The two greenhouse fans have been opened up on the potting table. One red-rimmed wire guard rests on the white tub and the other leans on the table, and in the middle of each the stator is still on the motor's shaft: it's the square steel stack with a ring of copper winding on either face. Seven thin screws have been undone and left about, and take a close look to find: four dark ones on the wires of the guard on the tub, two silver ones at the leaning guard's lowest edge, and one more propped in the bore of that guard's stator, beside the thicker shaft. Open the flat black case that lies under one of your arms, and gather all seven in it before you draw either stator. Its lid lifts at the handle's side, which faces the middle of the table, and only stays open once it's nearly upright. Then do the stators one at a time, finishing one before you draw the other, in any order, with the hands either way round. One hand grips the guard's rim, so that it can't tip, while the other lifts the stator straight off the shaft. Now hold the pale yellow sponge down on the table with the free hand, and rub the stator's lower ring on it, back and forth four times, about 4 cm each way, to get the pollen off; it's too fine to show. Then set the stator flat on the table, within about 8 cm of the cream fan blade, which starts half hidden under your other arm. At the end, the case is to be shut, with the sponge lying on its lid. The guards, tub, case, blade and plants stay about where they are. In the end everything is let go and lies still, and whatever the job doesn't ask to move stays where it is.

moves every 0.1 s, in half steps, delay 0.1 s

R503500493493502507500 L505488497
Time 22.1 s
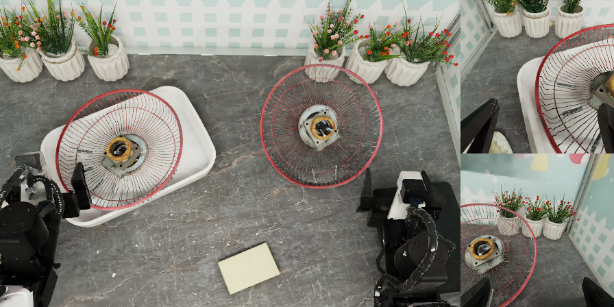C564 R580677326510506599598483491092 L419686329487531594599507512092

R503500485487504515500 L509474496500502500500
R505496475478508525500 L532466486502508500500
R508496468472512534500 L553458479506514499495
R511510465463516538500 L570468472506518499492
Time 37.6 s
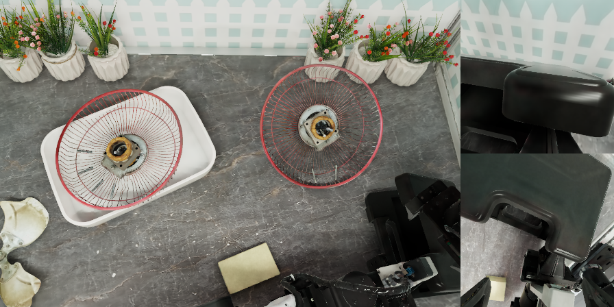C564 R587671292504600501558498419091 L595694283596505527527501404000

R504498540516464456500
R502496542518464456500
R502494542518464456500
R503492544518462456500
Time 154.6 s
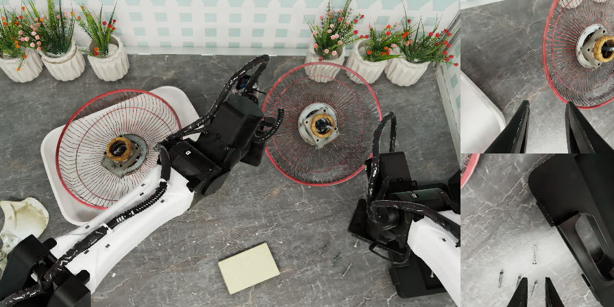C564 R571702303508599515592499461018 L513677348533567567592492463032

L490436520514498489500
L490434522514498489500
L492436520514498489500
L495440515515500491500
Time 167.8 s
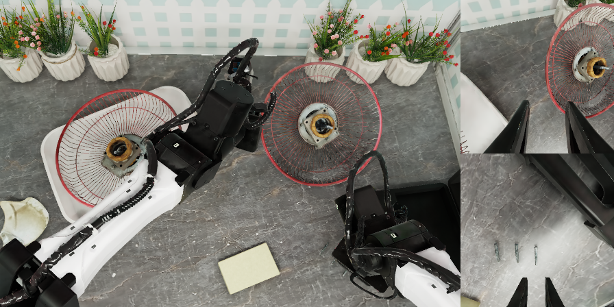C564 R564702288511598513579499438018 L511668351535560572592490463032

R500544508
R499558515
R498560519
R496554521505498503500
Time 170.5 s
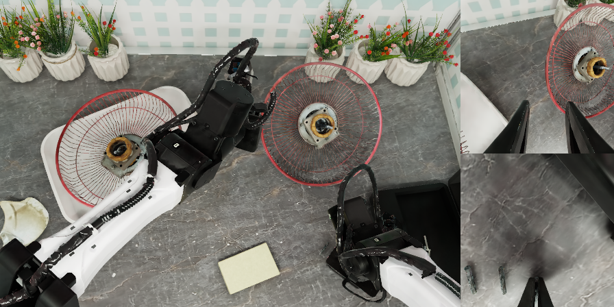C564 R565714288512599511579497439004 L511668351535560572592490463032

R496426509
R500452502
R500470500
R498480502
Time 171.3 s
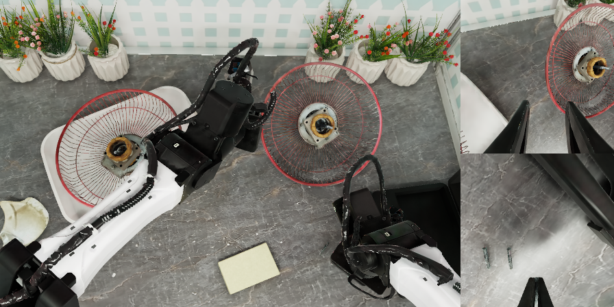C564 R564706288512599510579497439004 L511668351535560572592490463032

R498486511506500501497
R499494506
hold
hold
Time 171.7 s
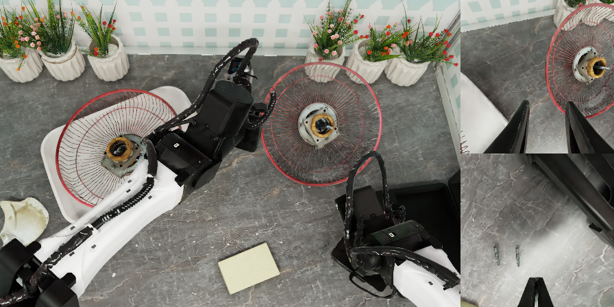C564 R564704289510599514579500439004 L511668351535560572592490463032

hold
R502488502
R505476503500498498497
R522464516504486497497
R538460525507476496497
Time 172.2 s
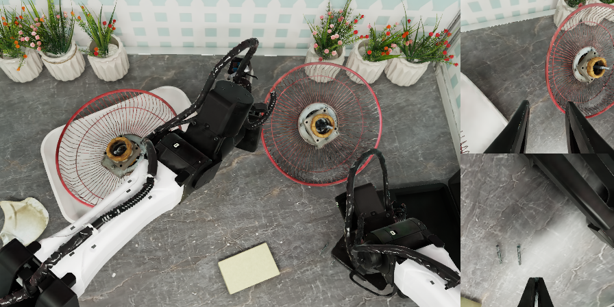C564 R564702290510599514579500439004 L511668351535560572592490463032

R556466534511466494497
R557474542513456493497
R556482548515448493497
R552484557517444495497
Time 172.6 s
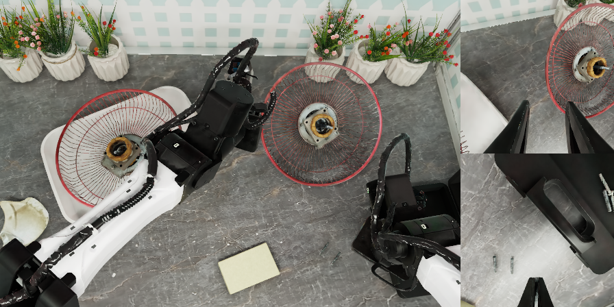C564 R573698294511598518585500447004 L511668351535560572592490463032

R549482562520442496497
R548482566522440496497
R547482570524440495497
R547484572522440496497
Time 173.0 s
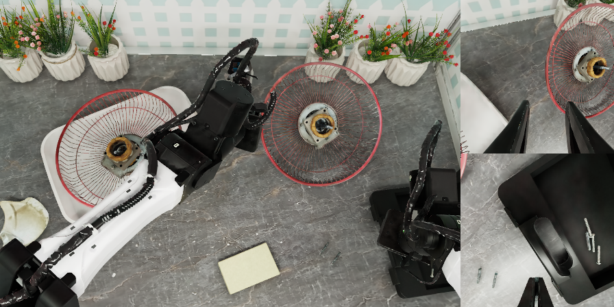C564 R584696300509596526594501466004 L511668351535560572592490463032

R548492570522440496497
R548498570522440496497
R545514561522446496497
R539526555520452496497
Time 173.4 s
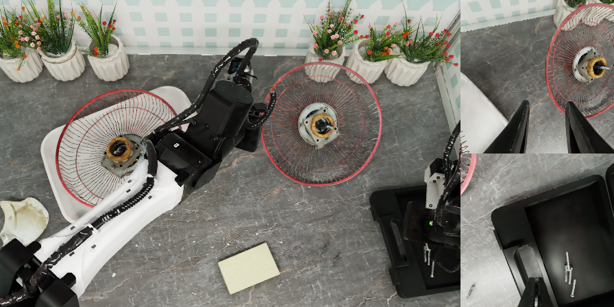C564 R594696307504594533599500487004 L511668351535560572592490463032

R529538543518460497497
R523550532516468499497
R516560519512476500497
R513566512511484502497
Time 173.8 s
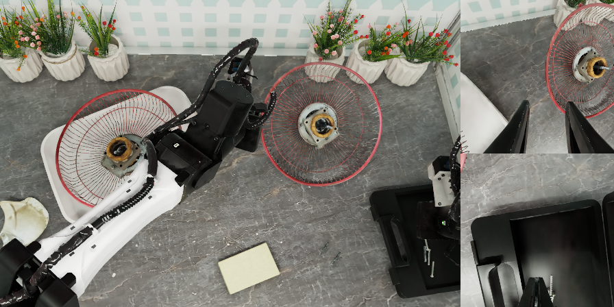C564 R600702311501593537600499501004 L511668351535560572592490463032

R510560510511488502497
R508552511513490502497
R503530516512490500497
R499514516510492500497
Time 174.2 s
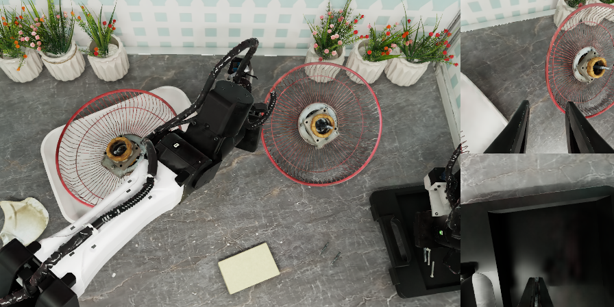C564 R603711310500593538600499504004 L511668351535560572592490463032

R495506515511492502515
R494506511507492503515
R491508508505494503512
R491508506505494503500
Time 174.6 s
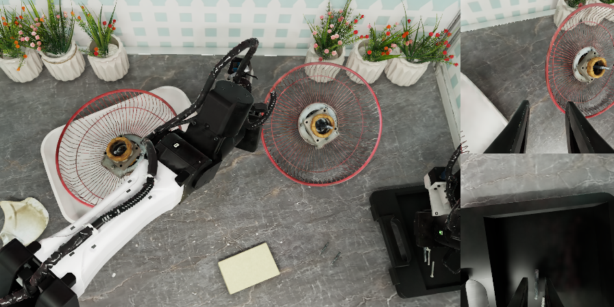C564 R604711312500592540600498505017 L511668351535560572592490463032

R493508504503496504500
R494506501
R492490502
R491474504
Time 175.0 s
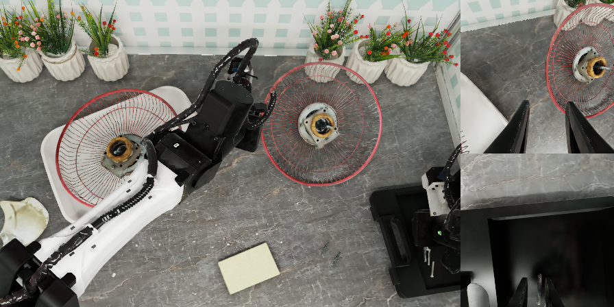C564 R603712313498591541600499507018 L511668351535560572592490463032

R485450505
R482426510
R472408512504504499500
R464408505500508500500
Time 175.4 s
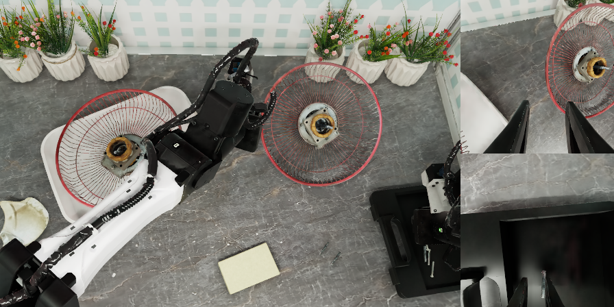C564 R601707314497591541600500508018 L511668351535560572592490463032

R453426487494518501500
R446440474488526502500
R442458463484536503500
R443468458484544503500
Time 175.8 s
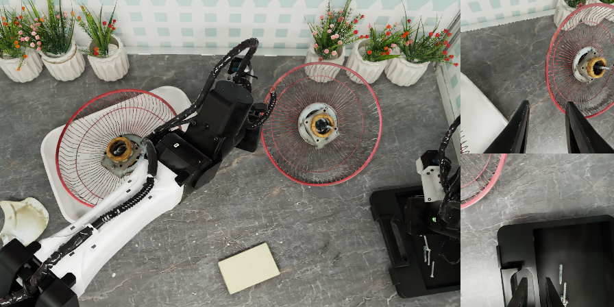C564 R592698314497591541600501505018 L511668351535560572592490463032

R444478456484550501500
R448484453484554501500
R450490453484558501500
R452492452486560501500
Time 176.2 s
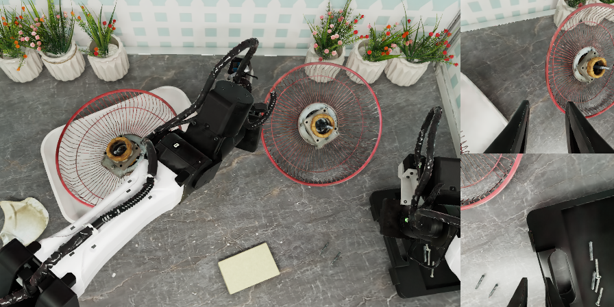C564 R580696309500594533599504488018 L511668351535560572592490463032

R451492450485560499500
R452490452487560498500
R454488454487558498500
R459486459489556498500
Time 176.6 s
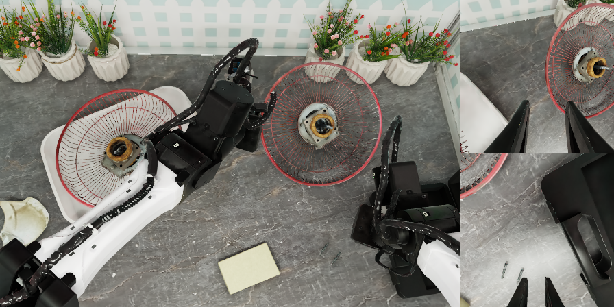C564 R569698302504597524594504467018 L511668351535560572592490463032

R476488470491546496500
R484496473491540496500
R489500478493536493500
R488500480495530493500
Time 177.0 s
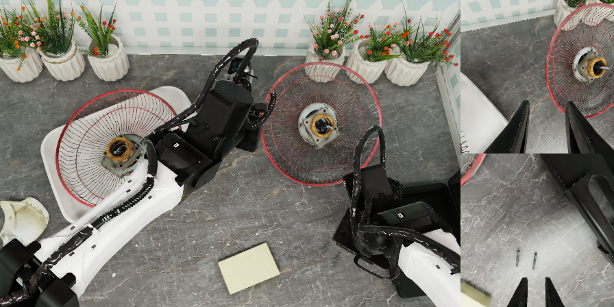C564 R562698297506598517587504450018 L511668351535560572592490463032

R489498484496526493500
R495494487498522492500
R500496492498518492500
R505500495498514492500
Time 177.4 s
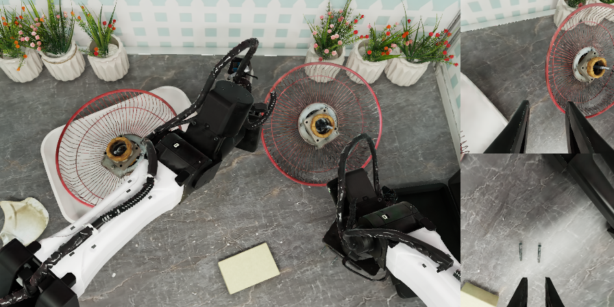C564 R559700295507599514581503442018 L511668351535560572592490463032

R507506495498510490500
R507508495500508492500
R507506496502506491500
R509502496500504492500
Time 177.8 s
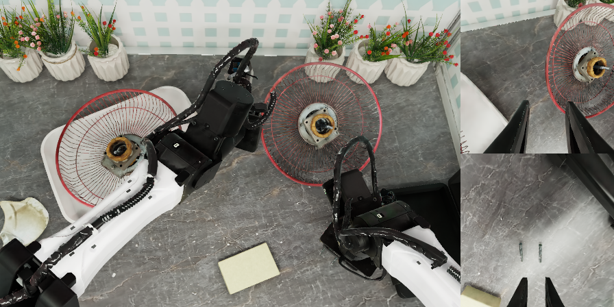C564 R558701295507599513579502439018 L511668351535560572592490463032

R509498496500504490500
R509498496500502490500
R509496496500502490500
R511496496500502490500
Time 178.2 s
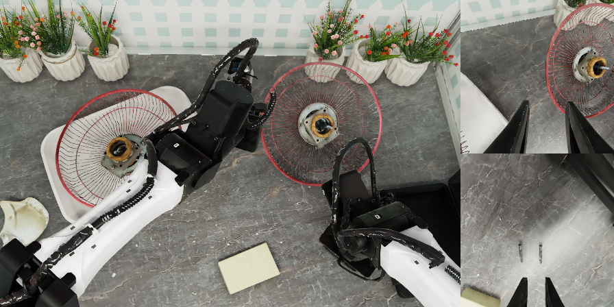C564 R558702294507599513579502438018 L511668351535560572592490463032

R511496496500502492500
R509496496501502494500
R507496496
R503496495
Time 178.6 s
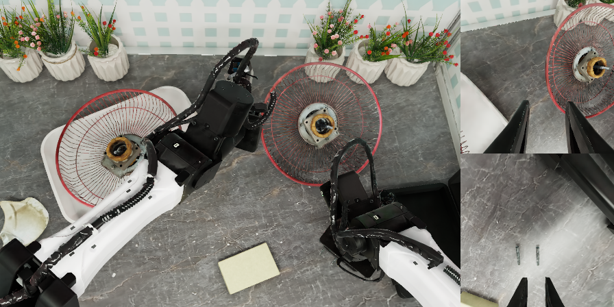C564 R559702294511599513578500438018 L511668351535560572592490463032

R502496498
hold
hold
hold
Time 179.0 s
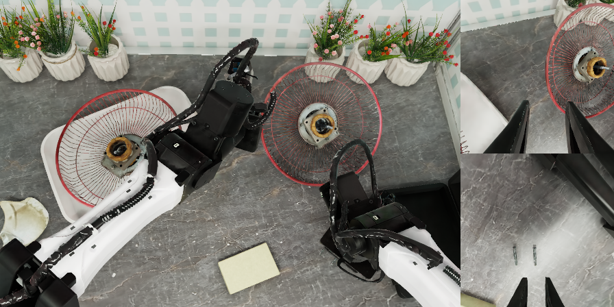C564 R560702294512598513578499437018 L511668351535560572592490463032

hold
hold
hold
hold
hold
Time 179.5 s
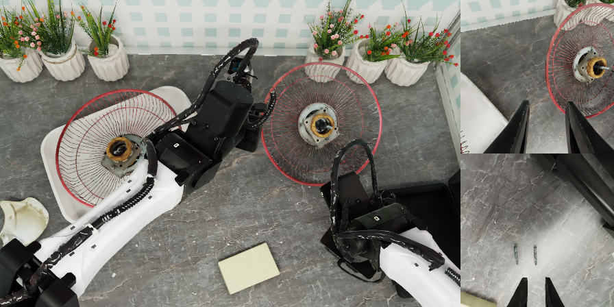C564 R559701294512598513578499437018 L511668351535560572592490463032

hold
R498514500
R496528503
R496550503498498500500
R497566505
R495572505
R495566507
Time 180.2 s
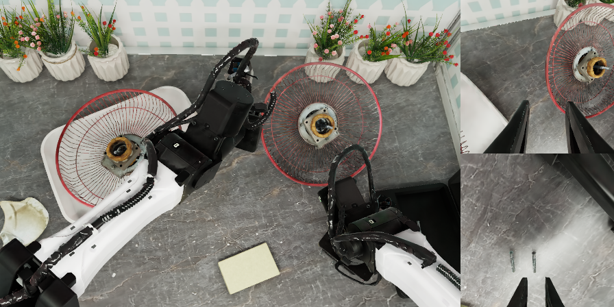C564 R560707293512598512578498438018 L511668351535560572592490463032

R494552509
R494544509
R493532507
R495522505
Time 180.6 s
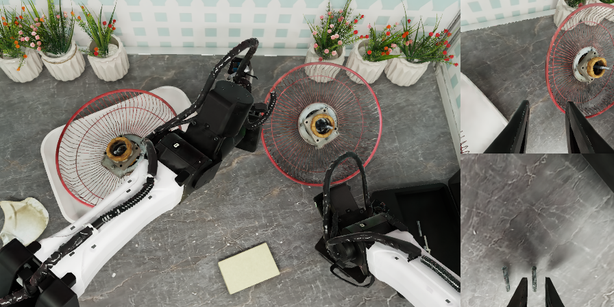C564 R560714294512598513578499438018 L511668351535560572592490463032

R496516503
R498514498
R497514496
R499516496
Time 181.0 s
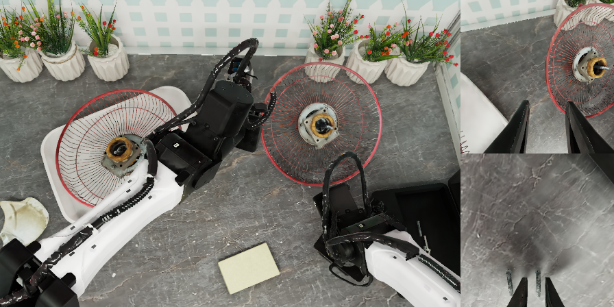C564 R559715295511598514578500438018 L511668351535560572592490463032

R499514494
R499508496
R500504498
R498502498
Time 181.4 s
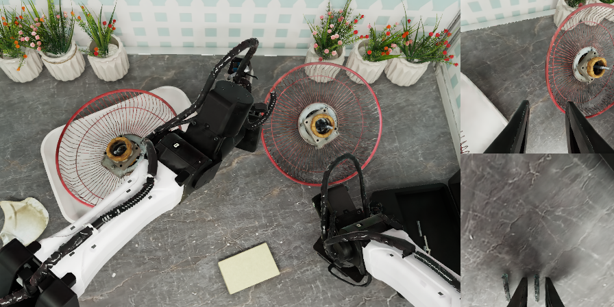C564 R559716295512598513578499438018 L511668351535560572592490463032

R498502498500498502483
R498502498500498502483
R500502498500498500494
R501500496
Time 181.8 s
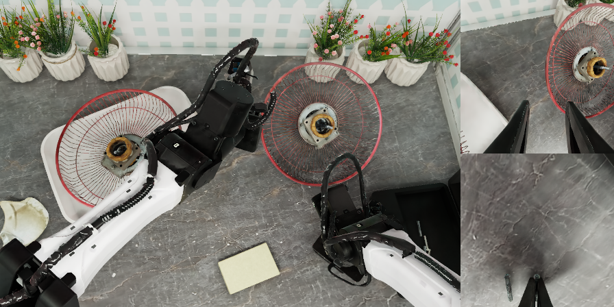C564 R559716295511598514578500438003 L511668351535560572592490463032

R501502496
R501500496
R501488496
R501474496
R501452496
R500428500
R496420511
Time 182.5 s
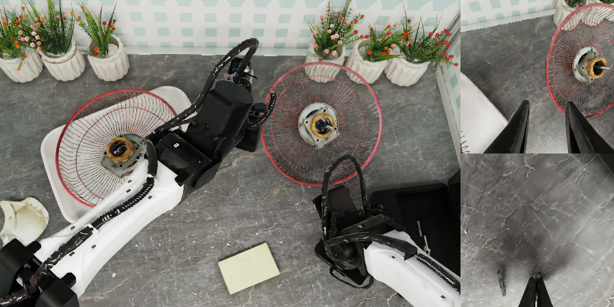C564 R560715293512599511579498438003 L511668351535560572592490463032

R496424511
R499450504
R500468500
R501476504
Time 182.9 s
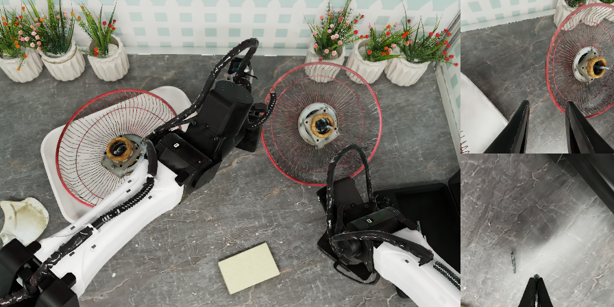C564 R559707294511599512579499438003 L511668351535560572592490463032

R498476509
R496476513
R495476515507500503498
R497480515507500503498
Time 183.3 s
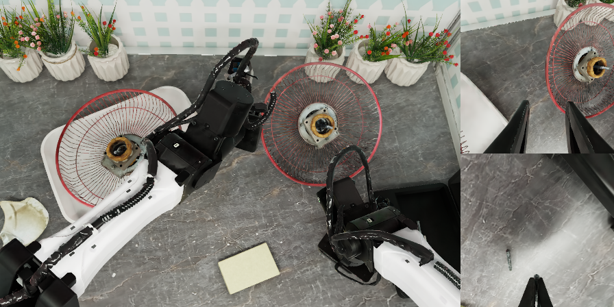C564 R559706293512599511579497439003 L511668351535560572592490463032

R498486509
R501494504
hold
hold
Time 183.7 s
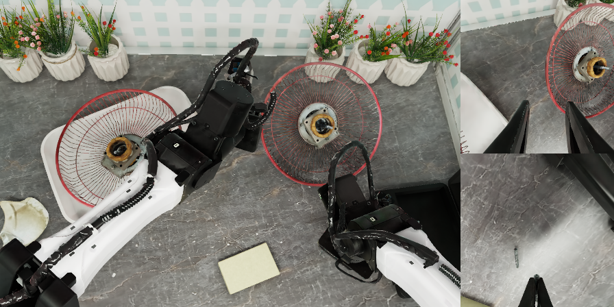C564 R559704294511599513579500439003 L511668351535560572592490463032

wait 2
R502488502
R505474503500498500498
R524462509504490497498
R545458513507480496498
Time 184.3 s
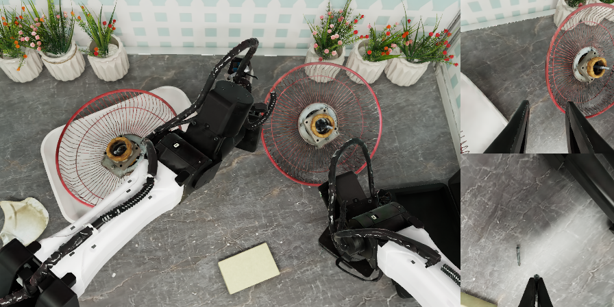C564 R559702295510598514580500440003 L511668351535560572592490463032

R564468516509472494498
R571480519511464492498
R572492523510458490498
R570500525513454491498
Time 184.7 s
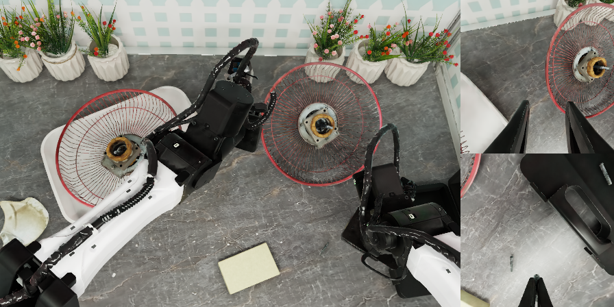C564 R569695298510597521585502448003 L511668351535560572592490463032

R569502527513452491498
R565500532515450493498
R562498535517450493498
R562498537517448493498
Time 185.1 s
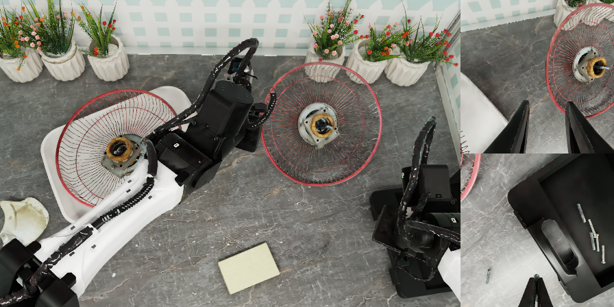C564 R582694302510596528593501463003 L511668351535560572592490463033

R560506535517450493498
R560512535517450495498
R553530530515454495498
R546544528511458496498
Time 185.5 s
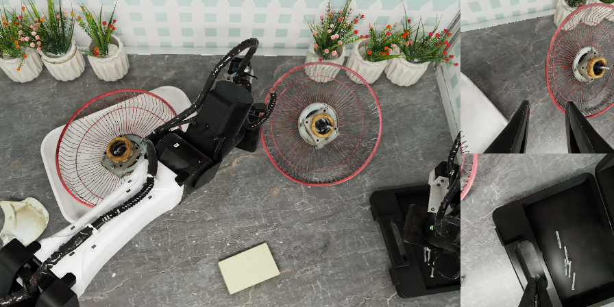C564 R594693305507593536598500481003 L511668351535560572592490463033

R534562520510466498498
R528566517510474500498
R521570512508482500498
R516570511508488500498
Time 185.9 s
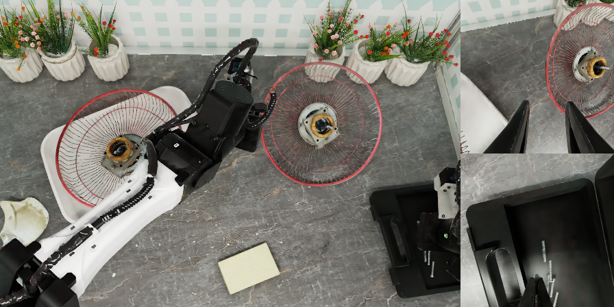C564 R601702306503592538600499494003 L511668351535560572592490463033

R513562512508492500498
R512556510508494500498
R509536513510496500498
R504522511508496500498
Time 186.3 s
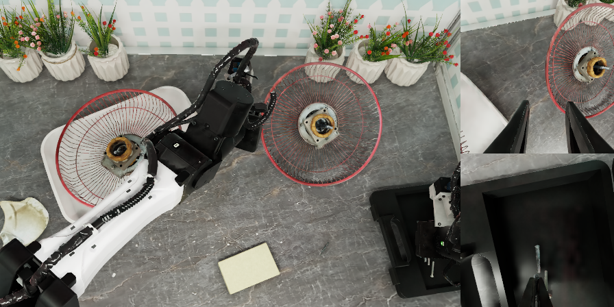C564 R603710305503592538600498497003 L511668351535560572592490463033

R500512510507496503516
R497512507505498503516
R497512505503498504512
R495514503
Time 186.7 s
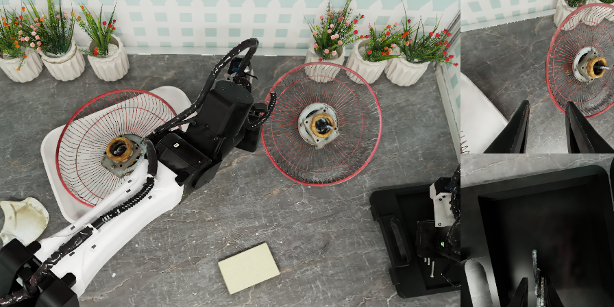C564 R604711306503591541600498498017 L511668351535560572592490463033

R494514501
R496510499
R494490501
R491470504
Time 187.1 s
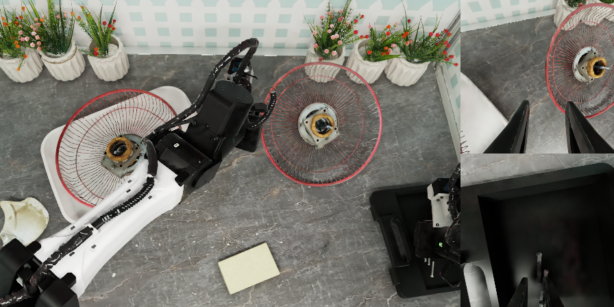C564 R603712307501591541600499499017 L511668351535560572592490463033

R483446507
R480422510
R468408514502506500500
R460412506498510500500
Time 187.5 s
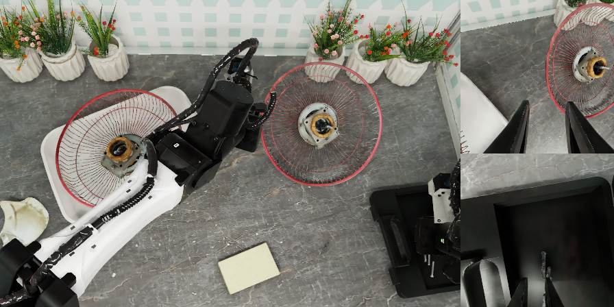C564 R602706308501591542600499500017 L511668351535560572592490463033

R447432490490518502500
R439446481486526503500
R431464473484534503500
R433474470484540503500
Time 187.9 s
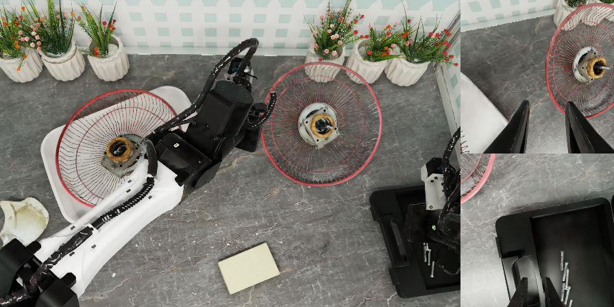C564 R592697310501591541600501496017 L511668351535560572592490463033

R435484470484546503500
R438486474484548503500
R440488475486550501500
R440490477486552501500
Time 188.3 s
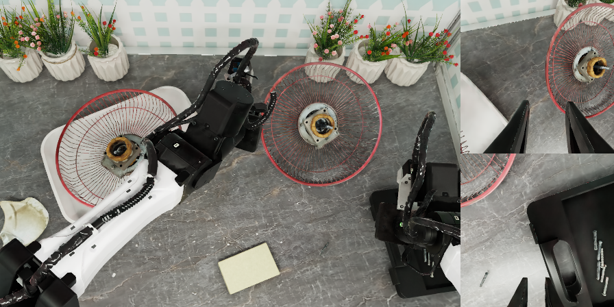C564 R578696306502594533598504483017 L511668351535560572592490463033

R440496475485552499500
R440498475485552499500
R442496475485552499500
R448494476487550498500
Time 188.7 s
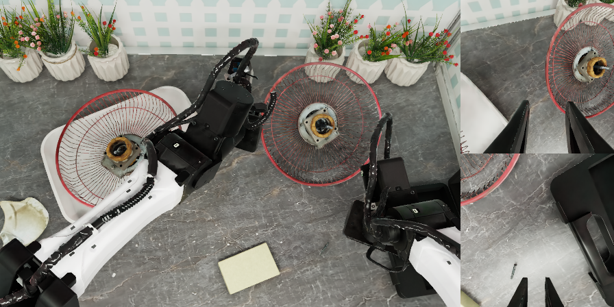C564 R566697304505597525594504465017 L511668351535560572592490463033

R468492482491540496500
R476496482491536496500
R481498485493530493500
R479500486493526493500
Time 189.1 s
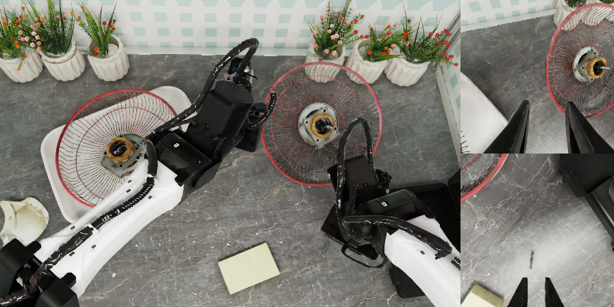C564 R558698301506598518586504450017 L511668351535560572592490463033

R483500487495522493500
R490496490496518493500
R497498495498514492500
R499500496498510492500
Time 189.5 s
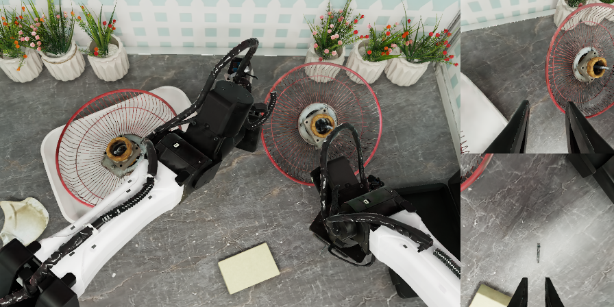C564 R553700300507599514582502442017 L511668351535560572592490463033

R502504498500508492500
R502506498500506492500
R502506498500504492500
R505504495500504492500
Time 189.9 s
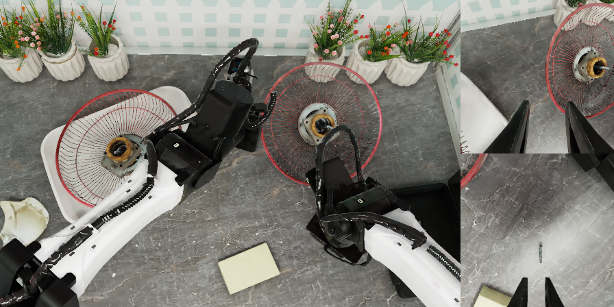C564 R552701300507599513580502440017 L511668351535560572592490463033

R507504495500504492500
R509502492500502492500
R509500492498502490500
R509498492498502490500
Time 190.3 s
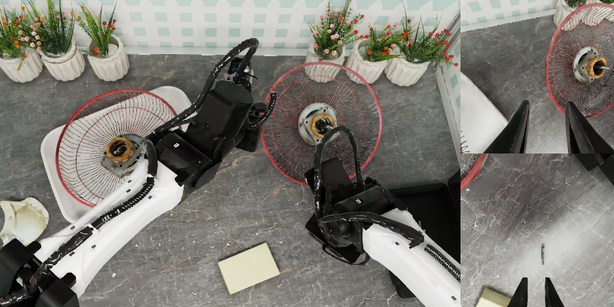C564 R552702300507599514579503439017 L511668351535560572592490463033

R509498492498502490500
R509498492498502492500
R509498494499500494500
R507498496
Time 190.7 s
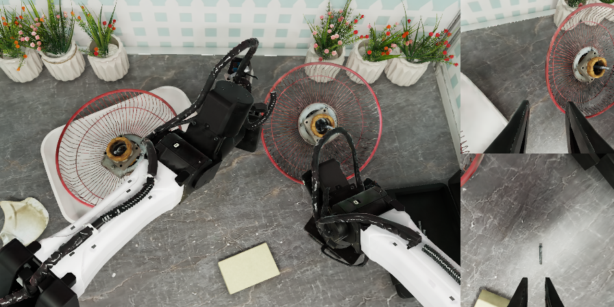C564 R552702300509599513579501439017 L511668351535560572592490463033

R504498497
hold
hold
hold
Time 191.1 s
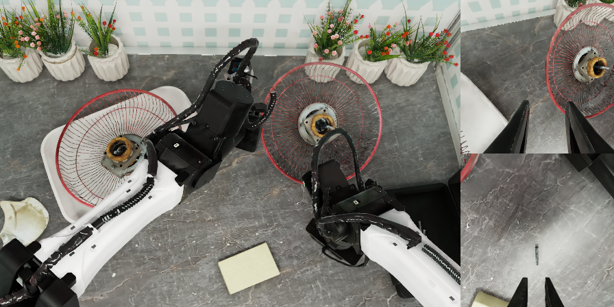C564 R553702299511599513579499439017 L511668351535560572592490463033

hold
R500512500
R502524502
R502546502
R503562504
R501566506
